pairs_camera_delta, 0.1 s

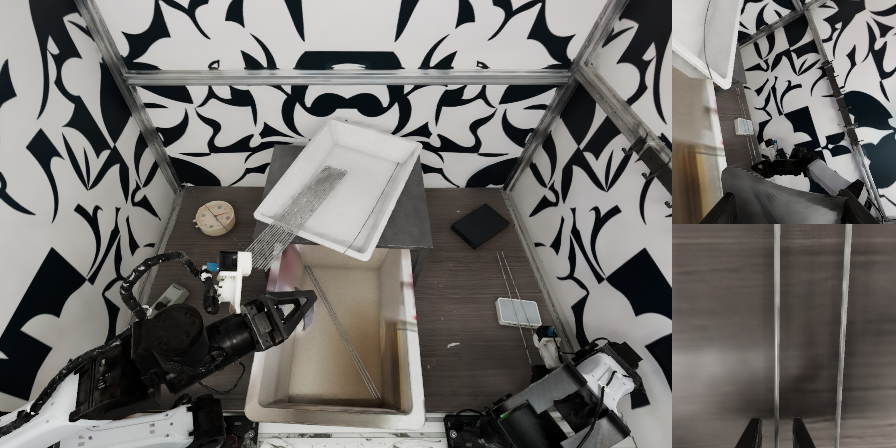R 473 370 818, -1 45 89, 100 1 0, 20. L -54 118 532, 80 -34 49, 39 -33 -86, 61. Camera 903, 1 -61 -79

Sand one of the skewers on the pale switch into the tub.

R: position x=+2 y=+6 z=+8 rotation rx=-0.6 ry=+0.5 rz=+0.2 grip=+1 | L: position x=+0 y=+0 z=+0 grip=-4
